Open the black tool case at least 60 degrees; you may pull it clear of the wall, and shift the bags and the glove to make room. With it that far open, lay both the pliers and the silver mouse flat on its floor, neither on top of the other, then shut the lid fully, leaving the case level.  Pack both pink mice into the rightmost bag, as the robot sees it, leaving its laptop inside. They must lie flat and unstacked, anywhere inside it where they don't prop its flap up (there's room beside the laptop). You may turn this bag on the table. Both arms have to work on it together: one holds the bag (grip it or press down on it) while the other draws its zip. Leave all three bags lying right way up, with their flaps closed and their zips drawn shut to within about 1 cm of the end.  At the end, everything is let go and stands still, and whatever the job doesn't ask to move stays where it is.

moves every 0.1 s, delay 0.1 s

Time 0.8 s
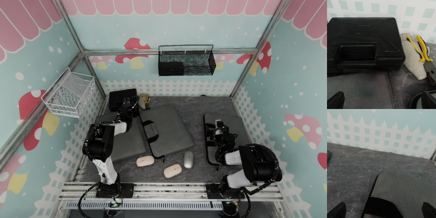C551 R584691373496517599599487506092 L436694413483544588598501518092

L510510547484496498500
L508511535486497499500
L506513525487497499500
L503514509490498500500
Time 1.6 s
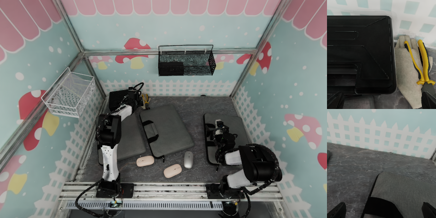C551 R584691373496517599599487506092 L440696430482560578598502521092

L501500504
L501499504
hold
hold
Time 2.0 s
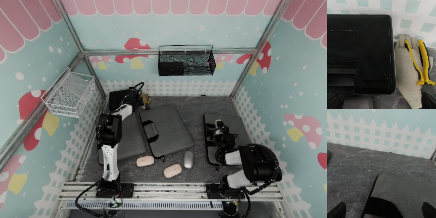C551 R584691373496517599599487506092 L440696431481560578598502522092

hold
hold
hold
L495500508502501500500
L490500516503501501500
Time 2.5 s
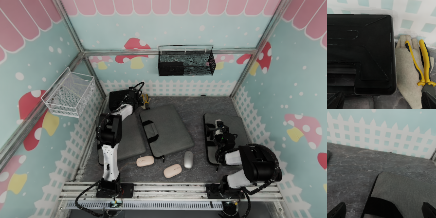C551 R584691373496517599599487506092 L440696431481560578597503522092

L487512521507501502500
L487523523511502502500
L488527519510502502500
L491528513507502502500
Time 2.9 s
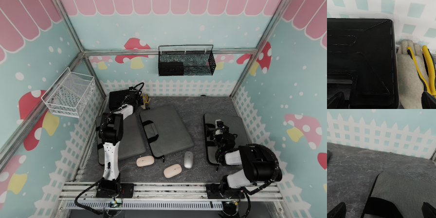C551 R584691373496517599599487506092 L438701437480556580597502523092

L495521510505502501500
L497514508505502501500
L497507506504502501500
L497504503503502501500
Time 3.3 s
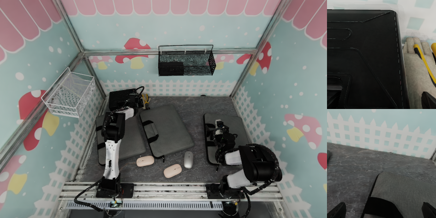C551 R584691373496517599599487506092 L437709440480553582597502523092

L496502501
L496502500
L496503500501502501477
L496503499500502501477
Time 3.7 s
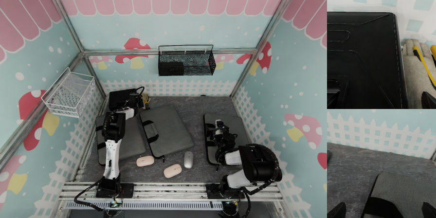C551 R584691373496517599599487506092 L437708441479552583597502523087

L499503499500502500464
L503503499500502500473
L504503499500503499473
L504502500500502499473
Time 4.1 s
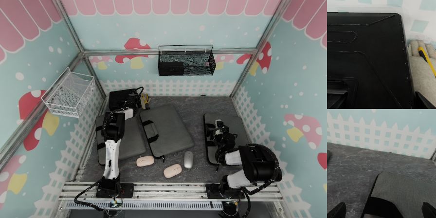C551 R584691373496517599599487506092 L435709441478551583597504523073

L500502492500504499490
L497502485499507499490
L492502474499510498490
L487502466496512498490
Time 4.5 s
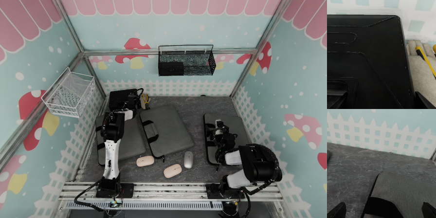C551 R584691373496517599599487506092 L436709438484547587599503516073

L482502461496511498490
L477502460496510498490
L474501460496509499490
L473501460495508499490
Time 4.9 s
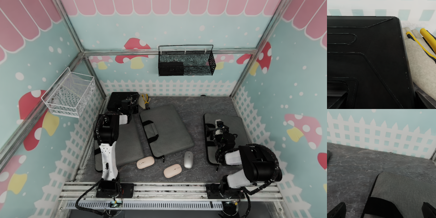C551 R584691373496517599599487506092 L433709428500548588600503499073

L473501460495508499490
L474501459495508499490
L476503461494506499490
L478501467495504499490
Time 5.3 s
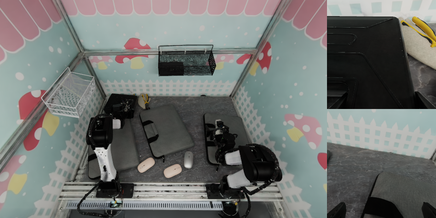C551 R584691373496517599599487506092 L428709419510548587599503487073

L484500479496501499507
L489500486496498499500
L490489492503496498500
L491478495510496496500
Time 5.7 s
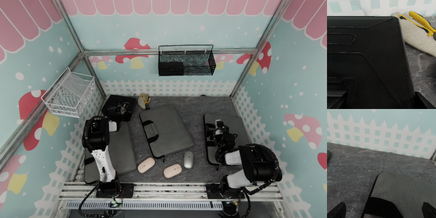C551 R584691373496517599599487506092 L425709414515547587598503482073

L492459502519496495500
L492441511527496494500
L493427525529495494500
L494414538530496495500
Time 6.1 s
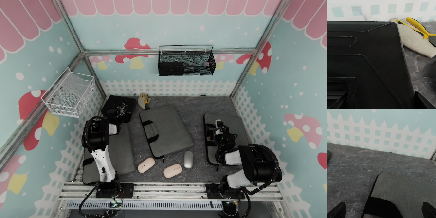C551 R584691373496517599599487506092 L425708413516540590598500483073

L497410551527496497500
L500403562524497499500
L501405566520497501500
L505416563513498501500
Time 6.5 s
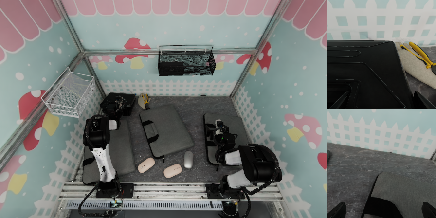C551 R584691373496517599599487506092 L424692428514526595599499486072

L506433560507498501500
L505444557503498501500
L506451556504498500500
L506454555506498500500
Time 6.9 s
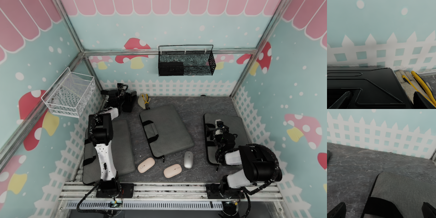C551 R584691373496517599599487506092 L427681445514525596599500485073

L505464552508498500500
L505473548509498499500
L505480538510498499500
L505484531511499499500
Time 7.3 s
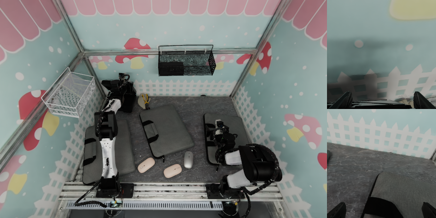C551 R584691373496517599599487506092 L428672462514517598599500486073

L504488518508499499500
L504490509505499499500
L503491503503499500500
L503491503
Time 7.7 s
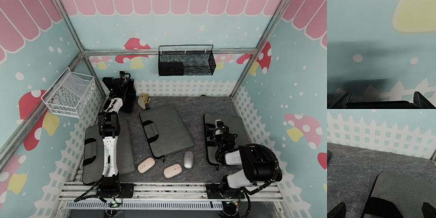C551 R584691373496517599599487506092 L429671467513511599599501487073

L503491503503499500490
L503491503
L502491495499500500490
L501490487495500501490
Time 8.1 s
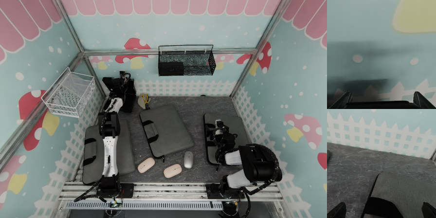C551 R584691373496517599599487506092 L429671468513511599599501487073

L499491476490500501490
L498491466484500502490
L497492465481499502490
L495493467481499503490
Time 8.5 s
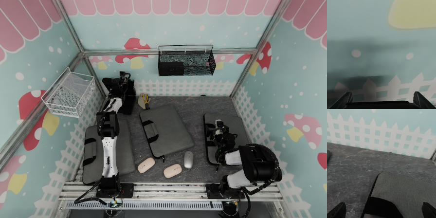C551 R584691373496517599599487506092 L429671463514517597599500486073

L493492475487498502490
L493491480491498502490
L492490485495498502490
L492489487496498501490
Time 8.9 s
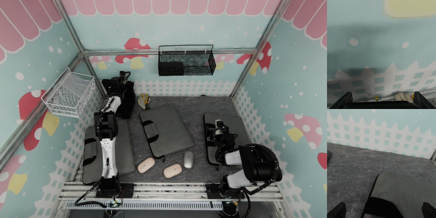C551 R584691373496517599599487506092 L430671459515527595599500485073

L492489487496497501520
L493489487496498501520
L494488489497498501514
L495487494
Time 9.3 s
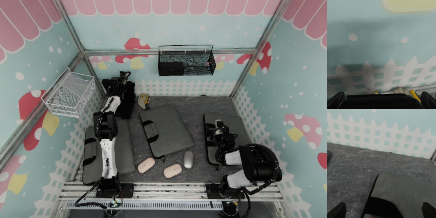C551 R584691373496517599599487506092 L430671456515532594599500484091

L496491497
L496498500
L497503501
L497504501
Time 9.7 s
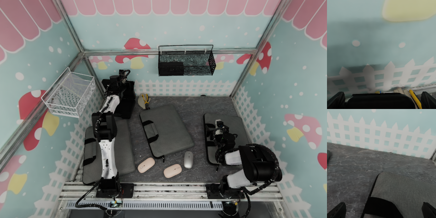C551 R584691373496517599599487506092 L430668456514531594599501485091

L498503501
L499503501
hold
hold
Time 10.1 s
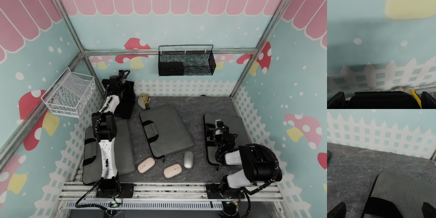C551 R584691373496517599599487506092 L429668455513531594599501486091

hold
hold
hold
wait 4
L500502501
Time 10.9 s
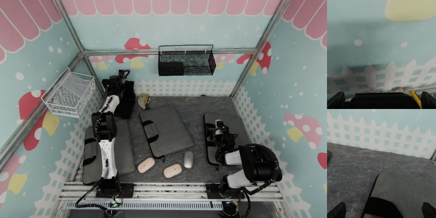C551 R584691373496517599599487506092 L429668456513531594599501486091

L500503501
L500502501
L500495495
L499487490
L497485474
L495477459
L498470443502500501500
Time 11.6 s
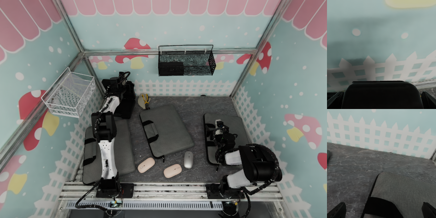C551 R584691373496517599599487506092 L429673452513536592599500486091

L502463439505500501500
L525471434500502503500
L546484432493503504500
L564498433486503505500
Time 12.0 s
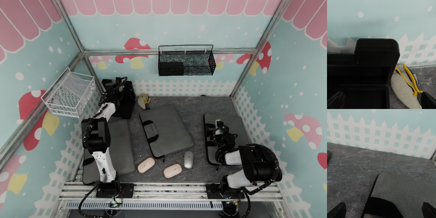C551 R584691373496517599599487506092 L431668428512540591599500487091

L577512431480504505500
L575523430475502506495
L567531428472499506495
L562533426470497507494
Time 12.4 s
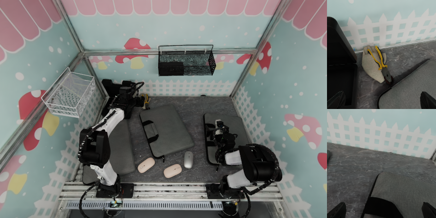C551 R584691373496517599599487506092 L457668410518553583598502478088

L560534423470496507500
L558531422470496508500
L557523424472496508500
L558519428473495508500
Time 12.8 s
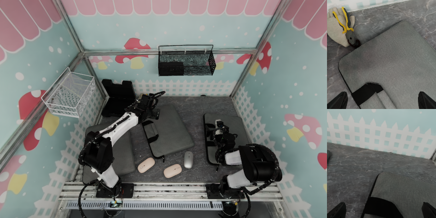C551 R584691373496517599599487506092 L482678387517575565596502473084

L558527428471495509500
L556535425470495510494
L553536423471495511494
L547532425476494510500
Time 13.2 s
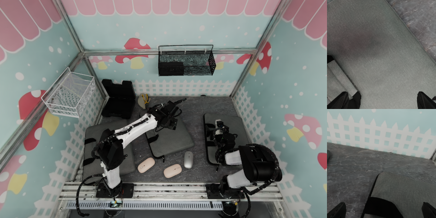C551 R584691373496517599599487506092 L507683366515588545595499470080

L543529428480494509500
L538529431485494508500
L537529434488495507500
L534529438492495506500
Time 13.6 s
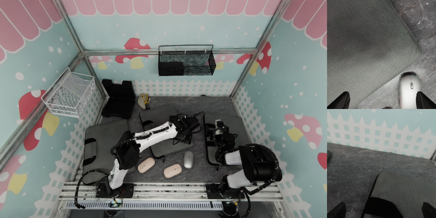C551 R584691373496517599599487506092 L526692345509595531596500470079

L533528442494495505500
L523521457496495504500
L514515470498495504500
L501507485499495504500
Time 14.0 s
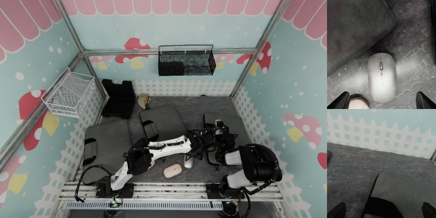C551 R584691373496517599599487506092 L539701327509596526595500470079

L495502495499496505500
L492501499499497505500
L492502499499498506500
L489504498499499506500
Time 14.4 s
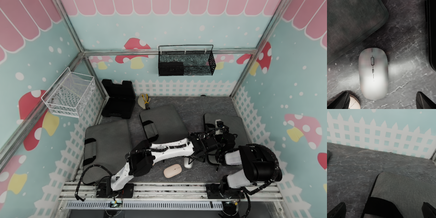C551 R584691373496517599599487506092 L541701324509596526596498473079

L489504498499499507500
L489504498499499506500
L492503499500499505500
L494501500500500503500
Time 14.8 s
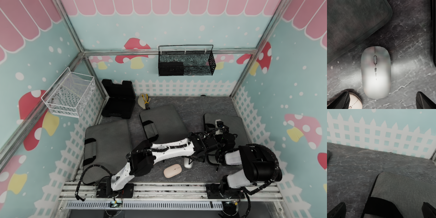C551 R584691373496517599599487506092 L540702324506597525597501474079

L497499500
hold
hold
L501498501
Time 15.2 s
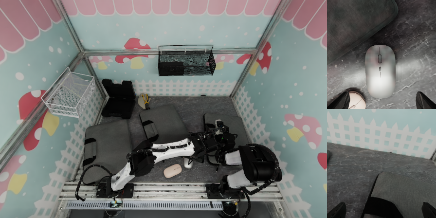C551 R584691373496517599599487506092 L539702324504597525597503474079

L501498500
L501499500
L501498500
L501499500
L500507501500499500500
L499516501
L498530501500497500500
L496542501500496501500
L498540502500496500500
L502535503501497498500
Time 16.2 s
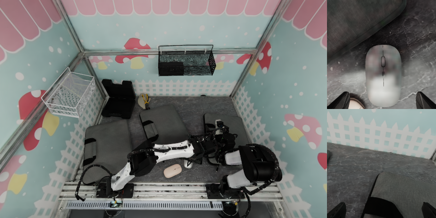C551 R584691373496517599599487506092 L537709324502597525597505475079

L503530503501497498500
L502528502
L502521502
L500516501
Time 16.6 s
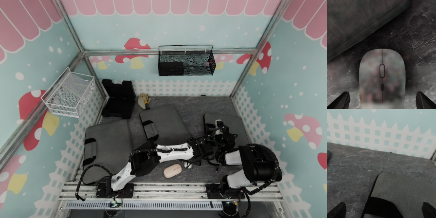C551 R584691373496517599599487506092 L538716324503596526597503477079

L498512501
L497511500
L496511500499499502486
L495511499499499502486
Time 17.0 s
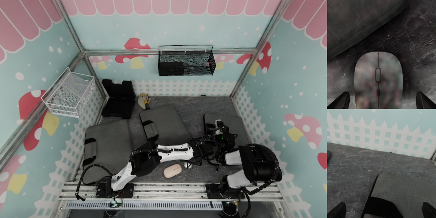C551 R584691373496517599599487506092 L539717325505596527597502477076

L495510499499499502479
L496507500499499501486
L499503500500499500493
L499503501500499500494
